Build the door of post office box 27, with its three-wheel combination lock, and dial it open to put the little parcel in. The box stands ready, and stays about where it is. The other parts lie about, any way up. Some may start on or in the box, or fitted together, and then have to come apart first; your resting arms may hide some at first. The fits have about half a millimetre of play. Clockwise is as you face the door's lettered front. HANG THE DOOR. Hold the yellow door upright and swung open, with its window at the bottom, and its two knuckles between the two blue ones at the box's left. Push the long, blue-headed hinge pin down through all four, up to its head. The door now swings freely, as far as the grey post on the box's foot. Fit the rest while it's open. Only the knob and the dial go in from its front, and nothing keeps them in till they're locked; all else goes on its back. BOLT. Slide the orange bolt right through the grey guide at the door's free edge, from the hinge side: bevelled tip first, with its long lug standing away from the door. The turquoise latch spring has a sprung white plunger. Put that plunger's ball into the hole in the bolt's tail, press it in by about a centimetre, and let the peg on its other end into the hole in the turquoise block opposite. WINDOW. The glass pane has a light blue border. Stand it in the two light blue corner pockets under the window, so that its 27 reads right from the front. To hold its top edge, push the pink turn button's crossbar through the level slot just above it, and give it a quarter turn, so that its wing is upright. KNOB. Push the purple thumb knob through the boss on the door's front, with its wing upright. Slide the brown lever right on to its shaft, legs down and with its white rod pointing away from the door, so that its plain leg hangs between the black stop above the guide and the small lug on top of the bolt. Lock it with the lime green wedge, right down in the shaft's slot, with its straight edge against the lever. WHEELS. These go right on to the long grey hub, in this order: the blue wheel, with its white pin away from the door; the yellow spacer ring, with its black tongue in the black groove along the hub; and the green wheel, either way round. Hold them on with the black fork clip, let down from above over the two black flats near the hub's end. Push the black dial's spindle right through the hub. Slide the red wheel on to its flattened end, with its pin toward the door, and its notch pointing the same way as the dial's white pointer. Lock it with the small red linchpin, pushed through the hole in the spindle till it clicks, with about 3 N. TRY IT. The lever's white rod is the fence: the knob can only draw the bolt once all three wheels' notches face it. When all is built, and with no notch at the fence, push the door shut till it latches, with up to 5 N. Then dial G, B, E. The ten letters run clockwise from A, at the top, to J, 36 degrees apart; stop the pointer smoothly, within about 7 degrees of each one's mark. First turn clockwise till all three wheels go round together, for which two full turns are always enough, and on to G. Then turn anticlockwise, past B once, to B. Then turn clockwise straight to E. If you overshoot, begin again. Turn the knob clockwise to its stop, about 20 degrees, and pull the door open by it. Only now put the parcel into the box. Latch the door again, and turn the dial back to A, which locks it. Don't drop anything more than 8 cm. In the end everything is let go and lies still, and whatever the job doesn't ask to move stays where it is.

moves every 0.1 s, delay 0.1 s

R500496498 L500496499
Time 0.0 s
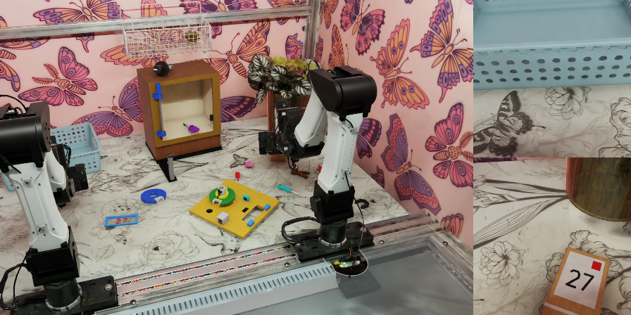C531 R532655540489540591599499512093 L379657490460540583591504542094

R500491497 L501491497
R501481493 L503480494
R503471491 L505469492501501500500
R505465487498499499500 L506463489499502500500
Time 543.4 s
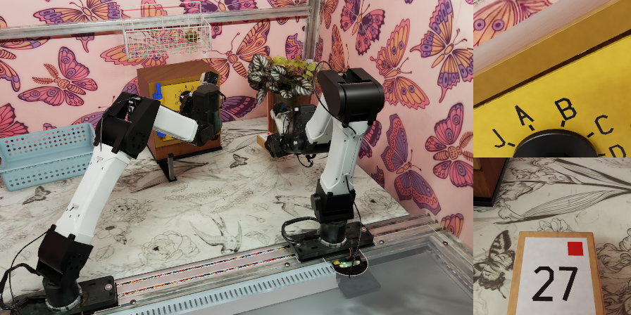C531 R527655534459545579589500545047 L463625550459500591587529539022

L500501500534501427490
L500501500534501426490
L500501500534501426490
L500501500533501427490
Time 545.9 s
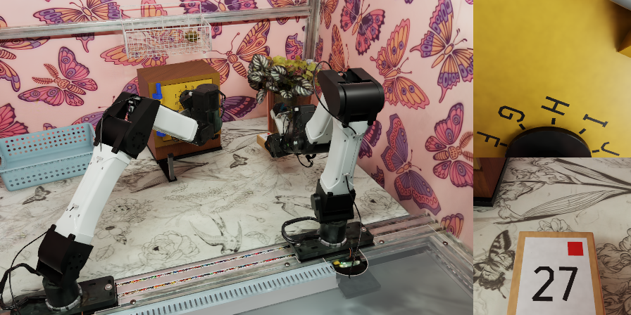C531 R527655534459545579589500545047 L464624551458499591470406485043

L500505500474499554500
L500505500470499562500
L500505500468499568500
L500505500466499571500
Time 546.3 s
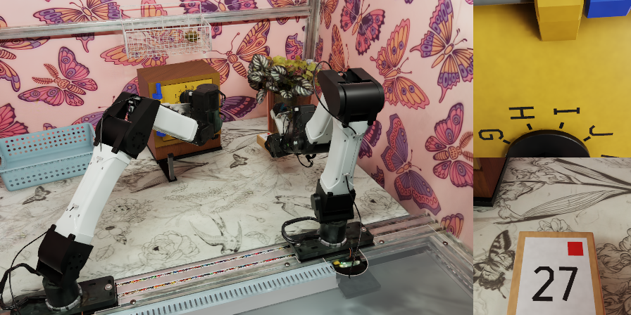C531 R527655534459545579589500545047 L464624551458499591521403508043

L500505500465499573500
L500505500465499574500
L500505500465499574500
L500505500465499575500
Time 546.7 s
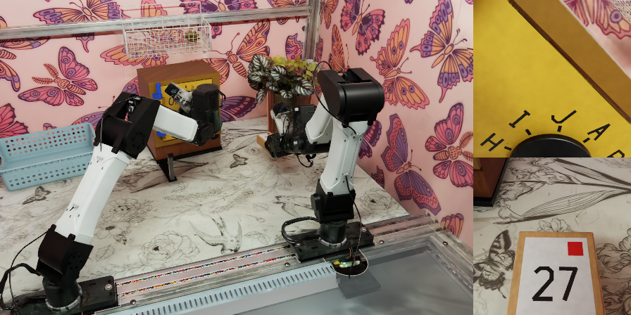C531 R527655534459545579589500545047 L464624551458499591570435531043

L500505500467499569500
L500505500470499563500
L500505500475499551500
L500505500480500541500
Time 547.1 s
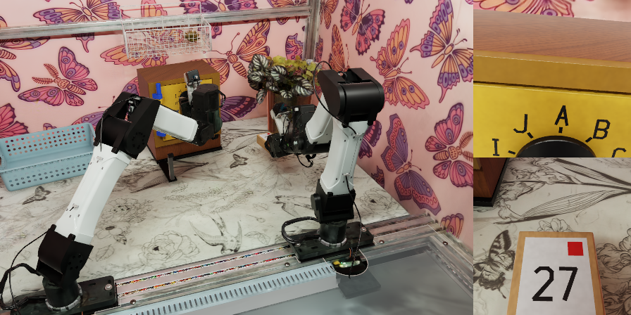C531 R527655534459545579589500545047 L463624551458499591591505542043

L500505500485500530500
L500505500489500521500
L500505500493500514500
L500505500495500508500
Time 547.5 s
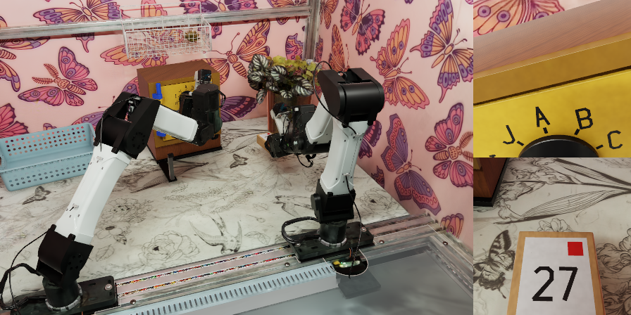C531 R527655534459545579589500545047 L463624550458499591587528540043

L500504500497500505460
L500505500497500503460
L500504500498500503477
L500504500498500502479
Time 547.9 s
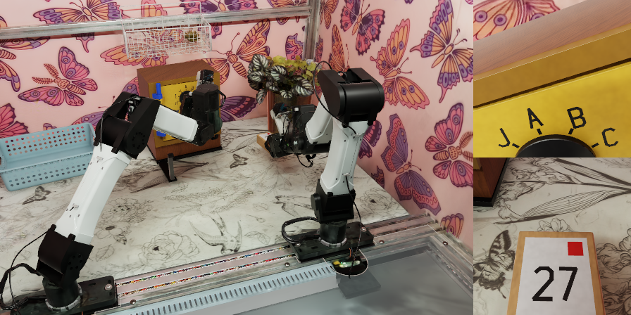C531 R527655534459545579589500545047 L463624551459499591586533539022

L499504500498500502479
L500504500499500501479
L500504500
L499504500
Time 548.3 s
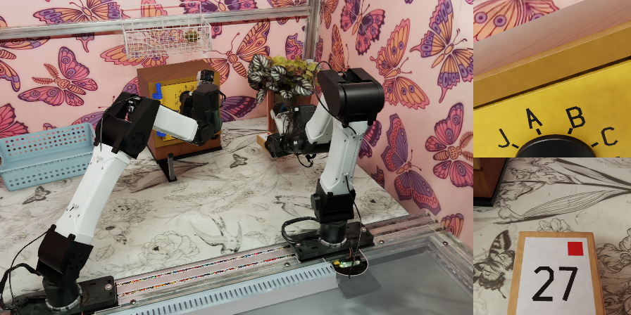C531 R527655534459545579589500545047 L463624551459499591586534539022

L500504500
L500504500
L500504500
L500504500
L500504500
L500504500
L500504500
L500504500
L500503500
L500503500
L500503500
L500503500
L500503500
L500503500
L500503500
L500503500
L500503500
L500503500
L500503500
L500503500
L500503500
L499503500
L499503500
L500503500502500493490
L500503500505500486490
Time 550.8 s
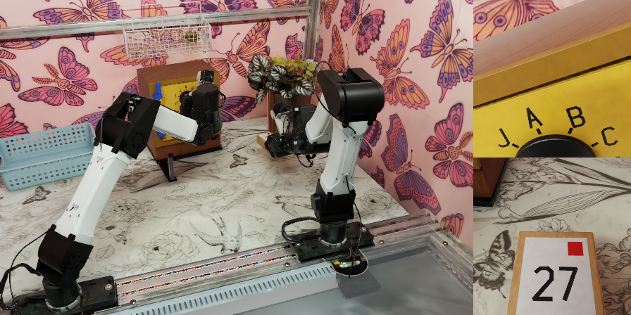C531 R527655534459545579589500545047 L463625551459499591586534539022

L500503500511500473490
L500503500516500463490
L500503500522501451490
L500503500525501443490
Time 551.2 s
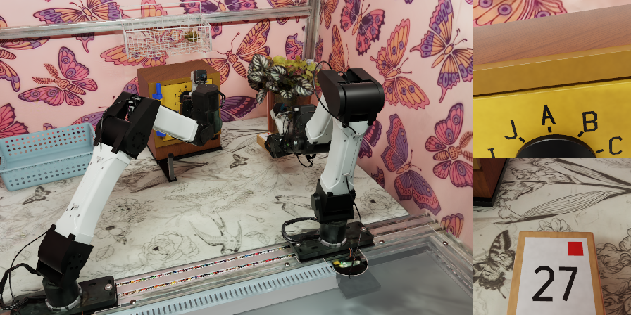C531 R527655534459545579589500545047 L463625551459499591591508541022

L500503500528501437490
L501503501530502434490
L501502501530502433490
L501502501531502432490
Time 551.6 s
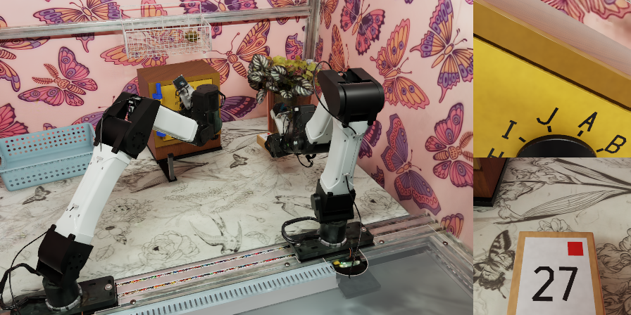C531 R527655534459545579589500545047 L463625550457499590572439533022

L502502501528502438490
L502502501526502444490
L503501501522502453490
L503500502519502459490
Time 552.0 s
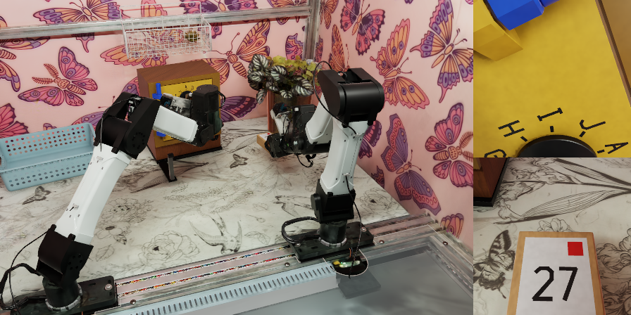C531 R527655534459545579589500545047 L463625550456499590528405513022

L503500502515502467490
L503499502513502472490
L503499502510502478490
L503499502508502482490
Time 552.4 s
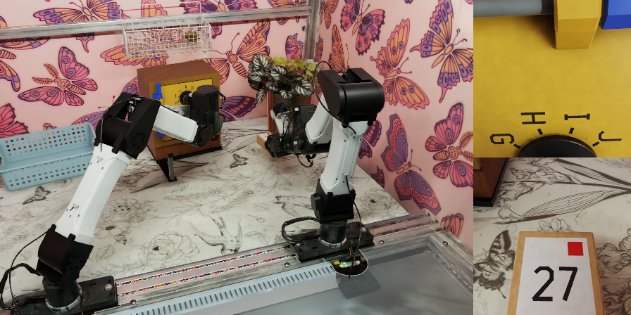C531 R527655534459545579589500545047 L463625550456499590502400500022

L503498502506502487490
L503498502505502490490
L503498502503502494490
L503498502502502496490
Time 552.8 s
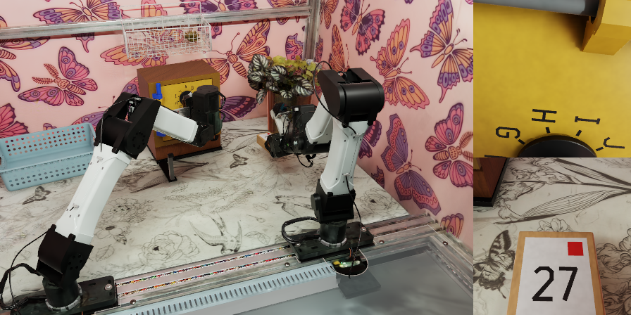C531 R527655534459545579589500545047 L463625550456500590490401495022

L503498502501502498490
L503498502
L503498501
L504498501
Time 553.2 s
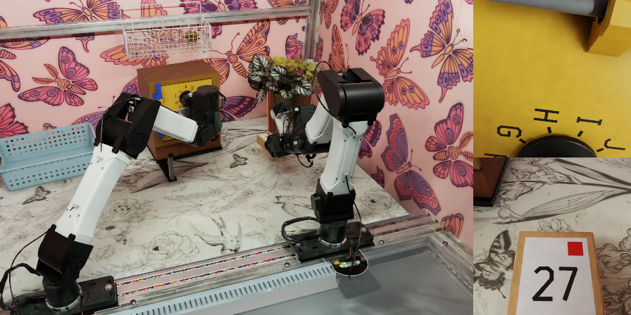C531 R527655534459545579589500545047 L463625550456500590487401493022

L503498501
L503498501
L503498501
L503498501
L503498501
L503498501
L503498501
L503498501
L503498501
L503498501
L503498501498502504490
L503498501496502508490
L503498501495501511490
L503498501494501514490
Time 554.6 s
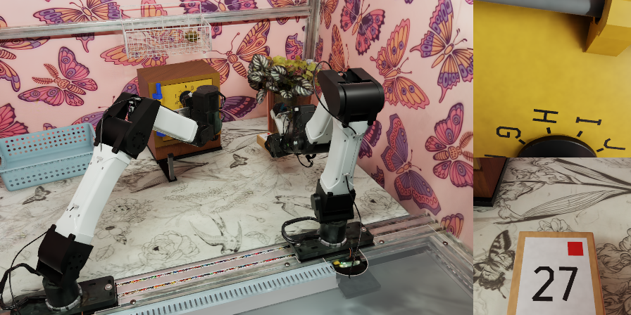C531 R527655534459545579589500545047 L463625550456500590490401495022

L503498501488501526490
L503499501482501538490
L503499501475501553490
L503499501470501564490
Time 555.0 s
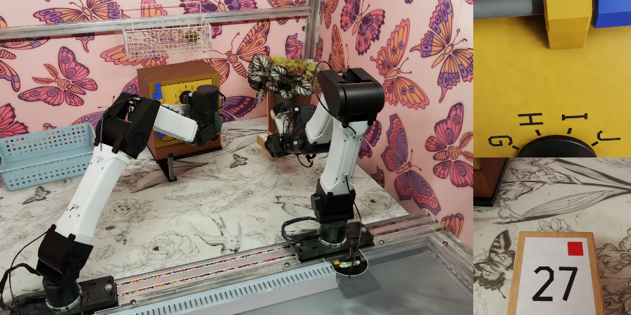C531 R527655534459545579589500546047 L463625551456499590513401506022

L503500501467501571490
L503501501465500574490
L503501500467500569490
L502502500470500563490
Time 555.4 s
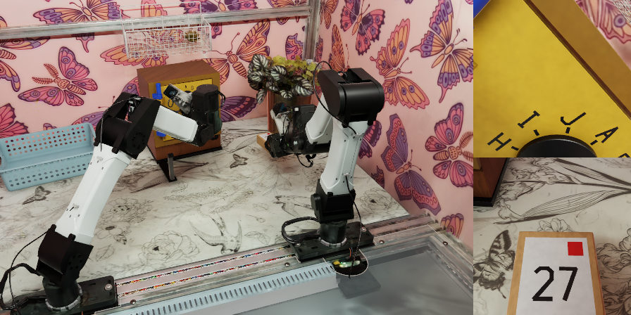C531 R527655534459545579589500545047 L463625551457499590567432531022

L502502500474500554490
L501503500477500547490
L501503499481500539490
L500503499484500533490
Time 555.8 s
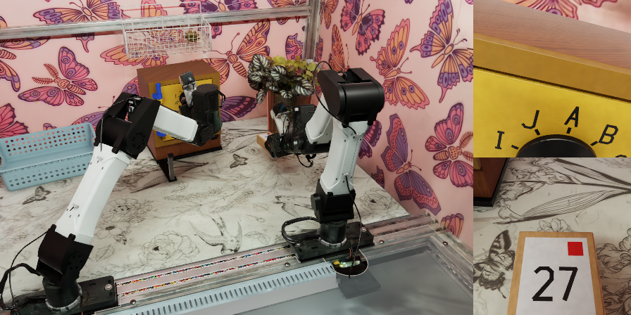C531 R527655534459545579589500545047 L463625551458498591590486541022

L500503499487500526490
L500503499489499521490
L499503499492499516490
L499503499493499512490
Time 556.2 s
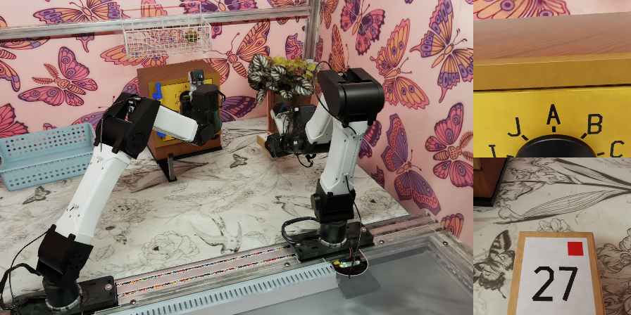C531 R527655534459545579589500545047 L463625551459498591591507541022

L499503499495499508490
L499503499497499505490
L499503499497499503490
L499503499498499503490
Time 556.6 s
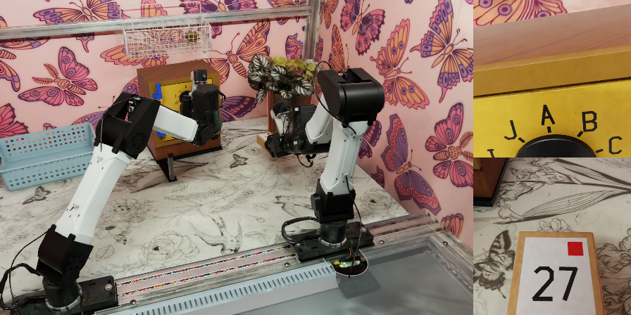C531 R527655534459545579589500545047 L463625551459499591590514541022

L499503499
L499503499
L499503499
L499503499
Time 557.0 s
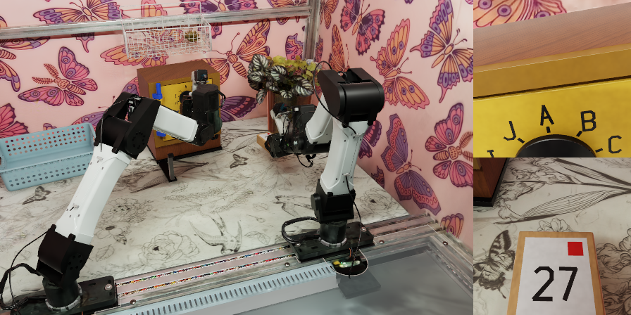C531 R527655534459545579589500545047 L463625551459499591590516541022

L499503499
L499503499
L499503499
L499503499
L499503499
L499503499
L499503499
L499503499
L499503499
L499503499
L499503499
L499503499
L499503499
L499502499
L499503499
L499503499
L495494499502498498490
L492485499505497496490
L492485499505497496521
L492485499504497497521
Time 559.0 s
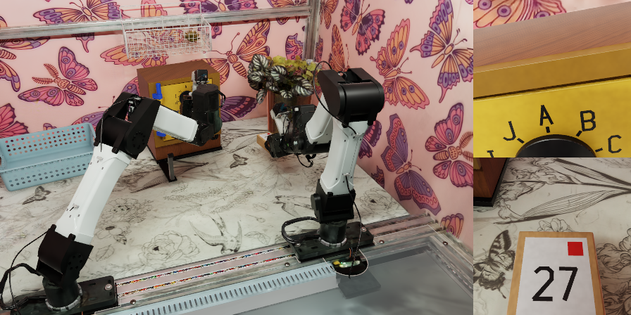C531 R527655534459545579589500546047 L463625551459499591590517541022

L493485499504498497518
L493478499507498495500
L493473500509498493500
L493470500511498493500
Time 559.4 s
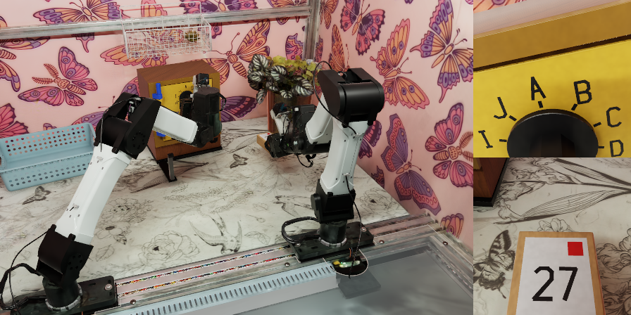C531 R527655534459545579589500546047 L463628550459502591589522540041

L494470500511498493500
L496471500510498493500
L500475498508499495500
L503480498506500496500
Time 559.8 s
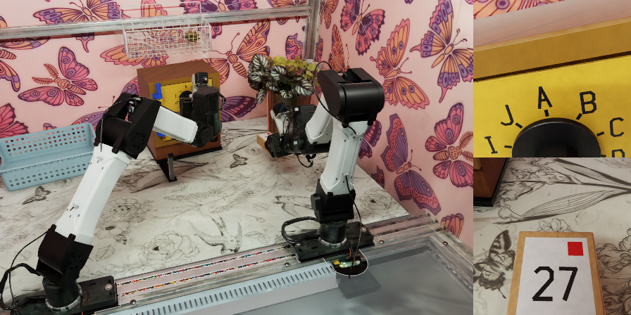C531 R527655534459545579589500546047 L463626550458499591589517541041

L505488496503501498500
L504493495501501500500
L507497489
L511499483499501501500
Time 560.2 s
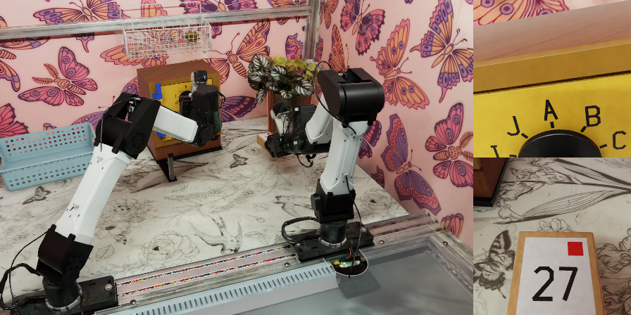C531 R527655534459545579589500546047 L463625550458498591589516542041

L517499479499501500500
L521495478501501498500
L524490485503501494495
L523489491504500492495
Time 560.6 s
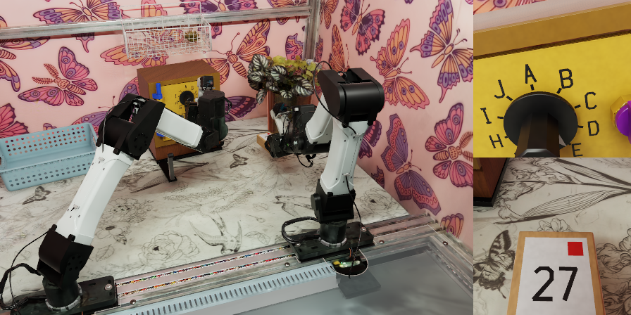C531 R527655534459545579589500546047 L468628546459500591590517540041

L519490496504499492500
L517493501504499492500
L515504504501499495500
L515515505498500497500
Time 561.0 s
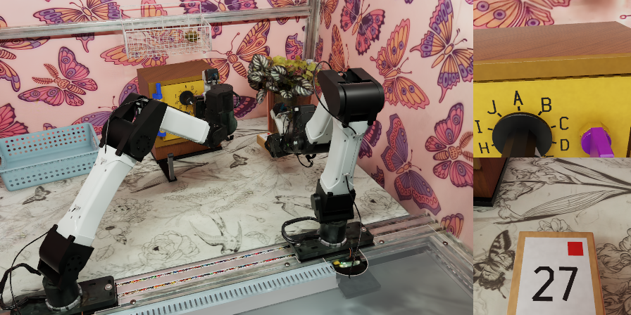C531 R527655534459545579589500546047 L474620544459497591591504541037

L514522505497500499500
L514523505496501500500
L512520503496501501500
L512517503497501500500
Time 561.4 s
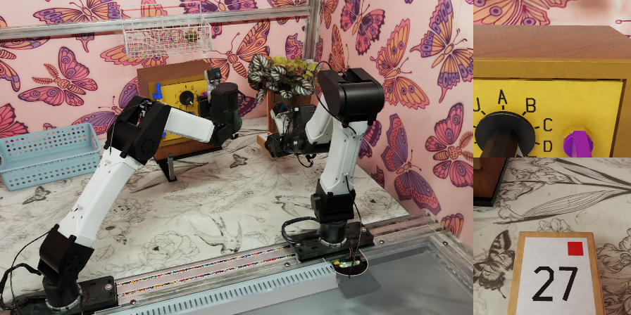C531 R527655534459545579589500546047 L477621546458497591591499542037

L512515503
L512515504498500500500
L510517503497500501500
L508518501496501502500
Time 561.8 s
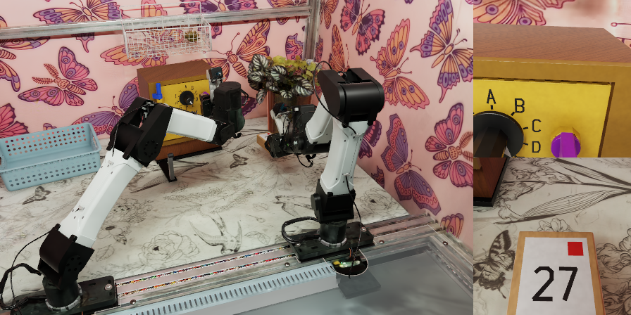C531 R527655534459545579589500546047 L479621546458497591591495542037

L507518500495501503500
L506517500496501503500
L506516500496501503500
L505514500497501503500
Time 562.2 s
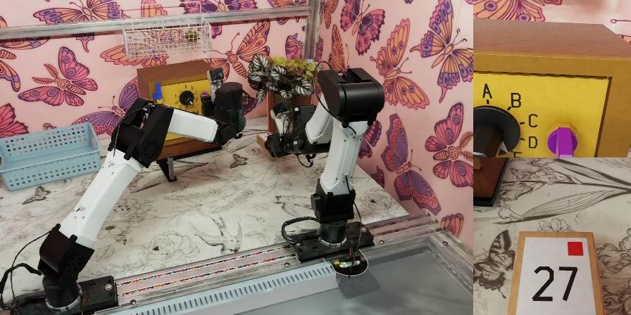C531 R527655534459545579589500546047 L479622546458498591591496542037

L504512501497500503500
L502506501
hold
L499496500
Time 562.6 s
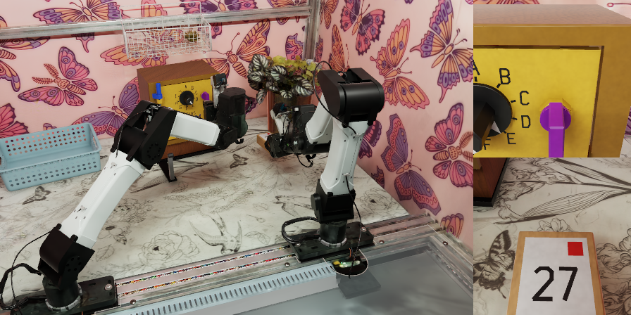C531 R527655534459545579589500546047 L480626547459500591591500541037

L499495500
L499495500
L499496500
L499496500
L499497500
